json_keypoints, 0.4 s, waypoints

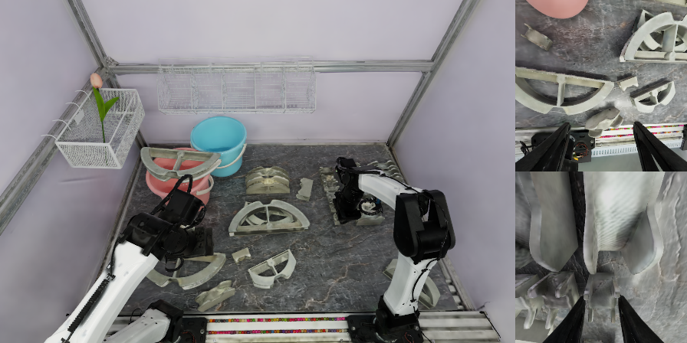R 349 -250 33, 1 0 -100, -100 -4 -1, 42. L 174 221 185, 29 -14 -95, 7 -98 16, 78. Camera -122 62 864, 64 -1 -77, -1 -100 0
{"right": {"points": [347.3, -249.6, 153.1, 379.8, -248.3, 33.6, 318.3, -250.9, 32.7]}, "left": {"points": [138.6, 237.5, 298.9, 177.3, 173.1, 193.3, 170.1, 269.4, 177.3]}}

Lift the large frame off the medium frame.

{"right": {"points": [346.4, -249.3, 166.9, 381.0, -248.0, 47.2, 314.5, -251.1, 46.5]}, "left": {"points": [138.5, 237.6, 298.8, 177.2, 172.8, 193.3, 170.0, 269.8, 177.2]}}
